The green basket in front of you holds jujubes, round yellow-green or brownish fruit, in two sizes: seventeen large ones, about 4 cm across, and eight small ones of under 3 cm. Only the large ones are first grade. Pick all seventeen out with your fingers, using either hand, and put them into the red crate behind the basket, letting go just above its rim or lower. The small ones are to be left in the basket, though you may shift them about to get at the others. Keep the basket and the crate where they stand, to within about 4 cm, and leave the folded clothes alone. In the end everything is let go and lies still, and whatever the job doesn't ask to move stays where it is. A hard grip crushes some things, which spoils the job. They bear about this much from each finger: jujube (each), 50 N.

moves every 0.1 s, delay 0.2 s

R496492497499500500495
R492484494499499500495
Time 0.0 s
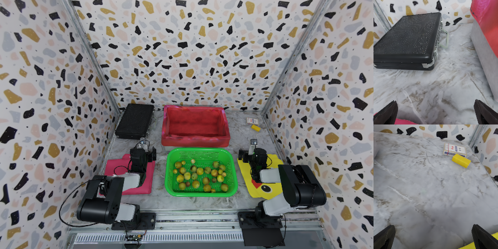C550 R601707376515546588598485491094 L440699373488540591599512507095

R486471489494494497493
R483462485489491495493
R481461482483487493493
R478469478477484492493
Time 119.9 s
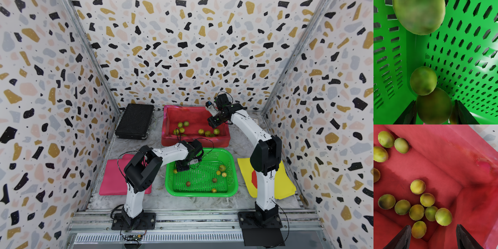C550 R544680407481587546581487557055 L493716354478596519523524406046

R507468472496489493500 L501504501499501499493
R511471464496487491500 L503495498499500500493
R515480453493484489500 L505485496499500500495
R518485447492482487495 L508471494499500500495
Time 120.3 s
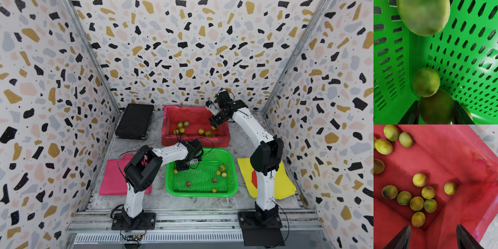C550 R545674404482589543576485563055 L493717354478596519523524406042

R518488447492482487495 L510457493500500499506
R516494453492484488500 L511454493
R514498457492484488500 L508449492502497497500
R514501458492484488500 L504443493502495496500
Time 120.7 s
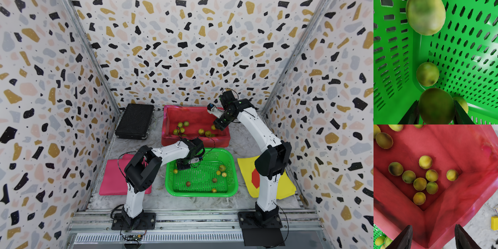C550 R550669392487592536564480574051 L495711353477596518521522405042

R514501457492483488500 L503437494503494495500
R511498464494487492500 L502449495503495495500
R512498462494485491500 L499450495504491492500
R514500457493483489500 L497449496505487489500
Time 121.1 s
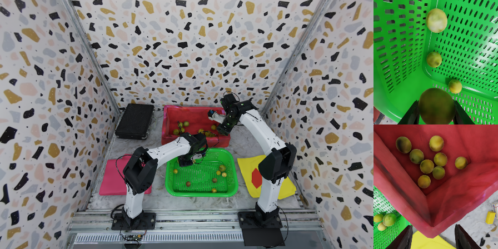C550 R554670384492595529551479583051 L497698354480596518525523406042

R513502458492484489500 L498451498506487488500
R513504454492482488500 L497445503508484485500
R513508451491480486500 L493444507508481483500
R511516447490477485500 L489445515509478481500
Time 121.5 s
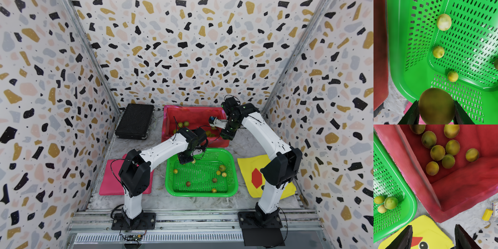C550 R557671377496597525540478589051 L497689353485597519534523409042

R508519448490476484500 L486447519510478480500
R504526453490477484500 L484454523510478479500
R500529458491478484500 L483460527510478479500
R495531466492480486500 L483467531511479478500
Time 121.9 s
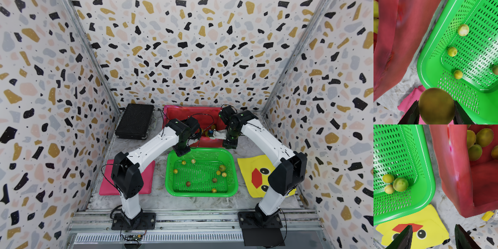C550 R558678362507598516515483597051 L491677359495597523557522421042

R494529472493482487500 L487469534512481479500
R497519481496487491500 L495472525512487483500
R499519484496489492500 L497475522511489485500
R500520484495490492500 L498476520510490486500
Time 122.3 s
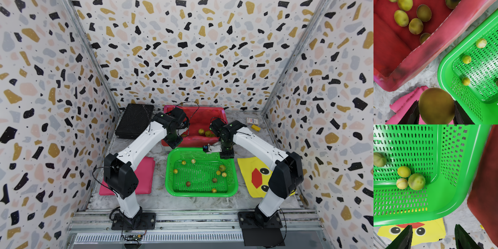C550 R555687355515598513497487599051 L484674367503596527573516434042

R500520484494491492500 L498477518510492487500
R500519484494492492500 L495478517509492489500
R501518484494494493500 L497478515509493490500
R503517484494494493500 L498478513509494490500
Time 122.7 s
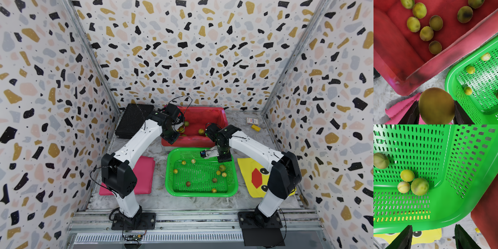C550 R552691353518597514488488599051 L481672373508595531580512441042

R504514484494495494500 L500479512508495491500
R504514485494496494500 L500479511508496492500
R504513485494497495500 L500479510508496493500
R504514484494497495500 L499479511508496493500
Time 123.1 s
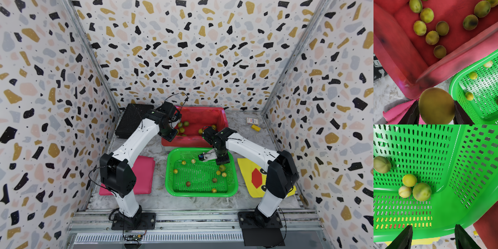C550 R551694352520597514485489598051 L479672376511594533583510446042

R505514484494498495500 L499479511508496493500
R506511485495498495500 L501480510508497494500
R506509486495498495500 L503480508507497494500
R507507487495499495500 L504480506507498495500
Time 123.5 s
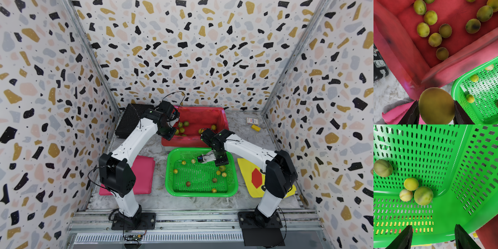C550 R550696351521597514483490598051 L478671378512593535585508448042

R508507487495499495500 L504481505507498495500
R508507487495499495500 L503481506507498495500
R508506487495499496500 L503480506507498495500
R508505488495499496500 L503482504506499496500
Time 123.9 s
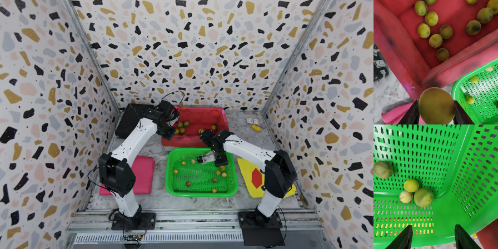C550 R550697351521597514482490598051 L478671378513593535585508449042

R506502491496500497500 L502483503506499497500
R505501493497500498500 L501486503505500498500
R503500495 L501491502503500499500
R502501497 L501497501
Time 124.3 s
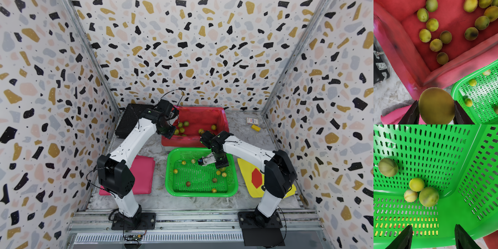C550 R551698349524597511481493598051 L478668379515591539586507450042

hold
L500503500
L500503500
L500503500
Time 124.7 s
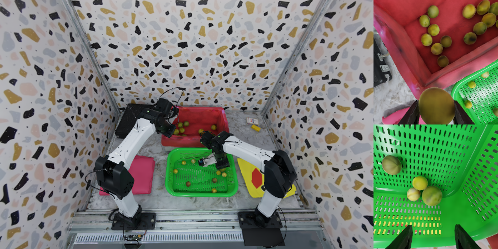C550 R552698348525596510481495598051 L479666379516590541587507450042

L500503500
L500503500
L500503500
L500503500
L500503500
L500503500
L500503500
L500503500
L500503500
L500502500
L500502499
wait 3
R499503503499500499500
R499506504
R499509506498500497500
R498510508498500497500
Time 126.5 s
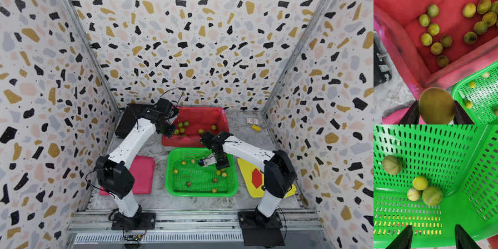C550 R552699347526596509481496598051 L479666380516590541587507450042

R499509509498500498500
R500508509499500498500
R500506508499500498500
R501507508499500498500
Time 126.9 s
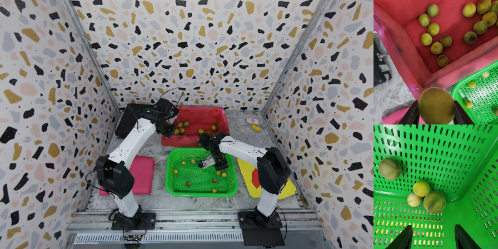C550 R552703347529596505481501598051 L479667379516590541587507450042

R502508509499500498500
R502504509
R502505509
R502506509
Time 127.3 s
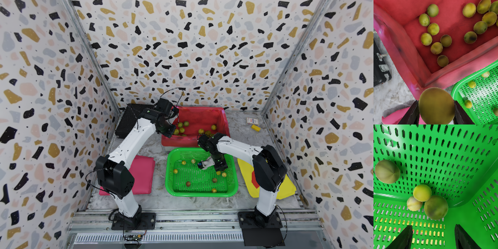C550 R553707347532595501482505598051 L479667379516590541587507450042

R503510508
R505513506
R505512505
R505512506
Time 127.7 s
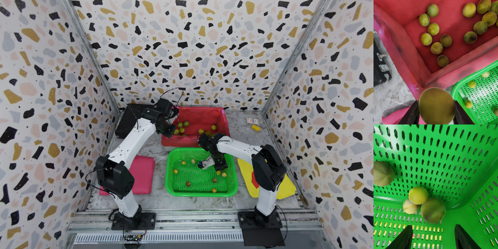C550 R553708348531595502482504598051 L479667379516590541587507450042

R505512506
R506513506
R505511506
R504510506
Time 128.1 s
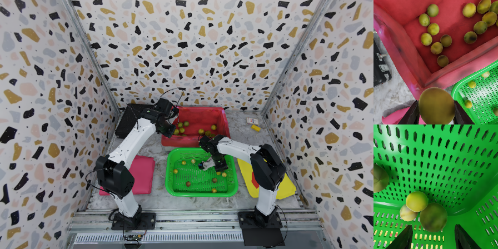C550 R554712348531595502482504598051 L479667379516590541587507450042

R504509506
R505510506
R506510506
R506511506
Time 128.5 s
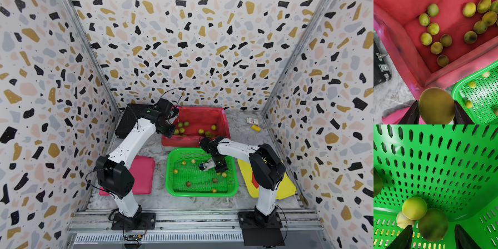C550 R555714348531595502481504598051 L478667379516590541586507450042

R505508505
R503505505
R503503504
R503503504
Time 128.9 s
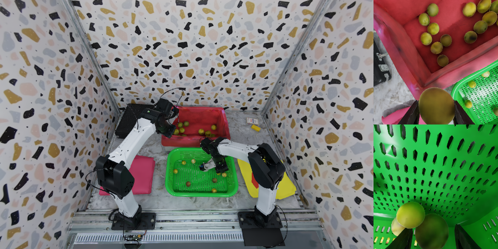C550 R555717349531595502481503598051 L478667379516590541586507450042

R503503504
R504503504
R503502503
R502500502
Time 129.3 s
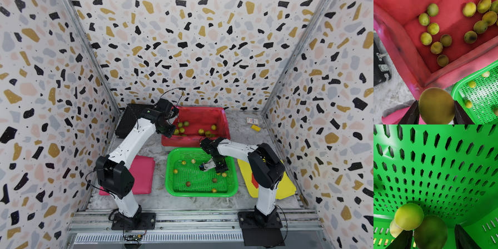C550 R556717349531595503481503598051 L478667379516590541586507450042

hold
hold
hold
R500500500500499500495 L507499510500499499500
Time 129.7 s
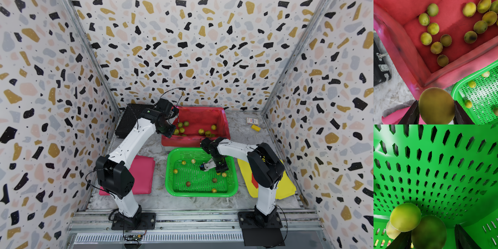C550 R556717350532595503481503598051 L478667379516590541586507450042

R500500500500499500495 L514499519
R500500500500499500493 L521499530501497497500
R500500500500500500493 L526503536500496497500
R500500500500500500493 L528511536499496496500
R500500500500500500493 L527514535499496496500
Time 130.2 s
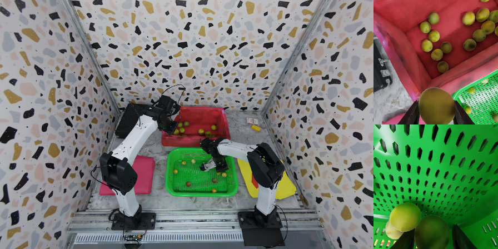C550 R556717350532595503480503598043 L482665385517589542587507451042

R500500500500500500493 L524521532499495496500
R500500500500500500495 L524525531499495496500
R498493500500500500506 L522531529500495496500
R495486500 L522533529501495495500
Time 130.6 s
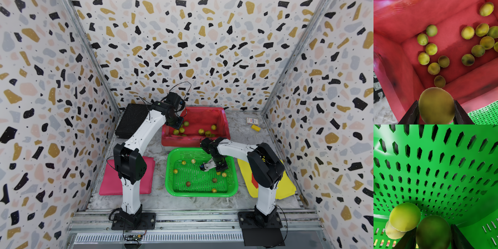C550 R556717350532595503480503598040 L489670395518589541589503455042

R491474499 L519531527502496495500
R488463499 L518530524502497496500
R486454497502505503500 L514524518501498497528
R486449492503508506500 L511518513501498498528
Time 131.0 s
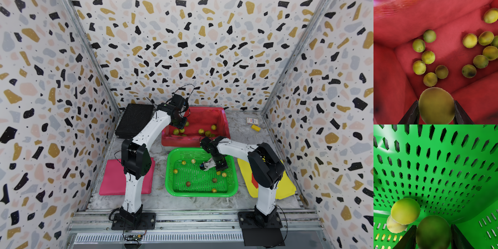C550 R555715351532595503480503598040 L493677400519588543591501458042

R489452490503510507500 L508513509501499498517
R491448487504512510500 L503505504
R491447485505514512500 L499498500
R493455486504512510500 L499495500
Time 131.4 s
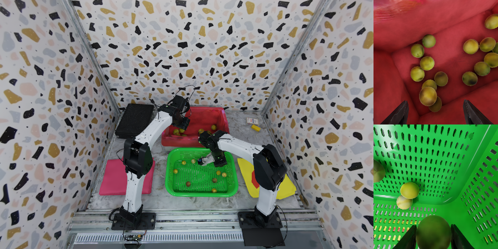C550 R552702351528596506487498599040 L495680403520587544591500459069

R493453485505514512500 L492482494500497499500
R494451483506515513500 L486468489502495499500
R495447484507517515500 L478461483504493498500
R495443487508518516500 L472459479505491498500
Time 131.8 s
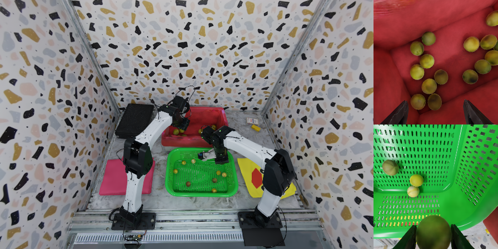C550 R551692349522597507498493600040 L494680402519588543591500459069

R493447499508518517500 L465471477505490499500
R493454508507518516500 L463486477503489499500
R492464518506518516500 L463498479503489500500
R493471525506518516500 L465499482504489499500
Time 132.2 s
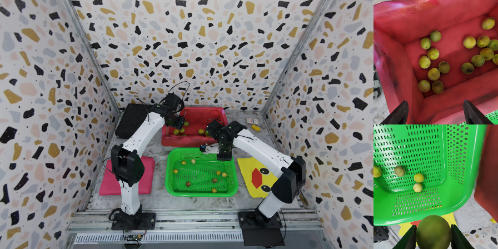C550 R549678348510599513514485598040 L486668393518586548594500465069

R490480530506517515500 L466497484506489499500
R488487533505516515500 L467494485508489498500
R485491536506515515500 L467494486508489498500
R484490539508515516500 L467494486508489498500
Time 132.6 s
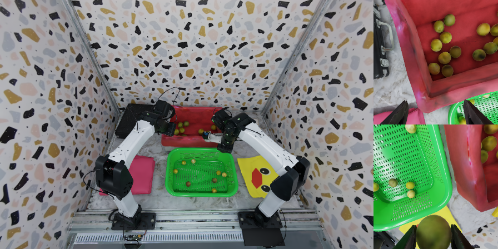C550 R549670357501598519534482592040 L473669382512586550597500475069

R483488541510515517500 L466495486508489499500
R482487543511515517500 L466496485507489499500
R482487543510514517500 L466497485507489499500
R481487544510513516500 L466497485507490499500
